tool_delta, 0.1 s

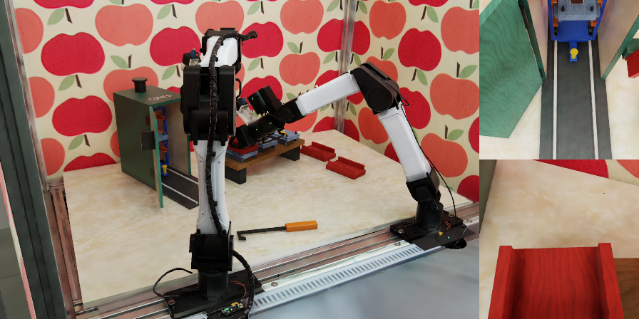R -2 507 1324, -58 58 57, 70 0 71, 64. L -116 337 1136, -50 71 49, 71 1 71, 79. Camera 632, 0 40 92, 100 0 0

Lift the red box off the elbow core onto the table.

R521501484500501500489 L500500500500500500499
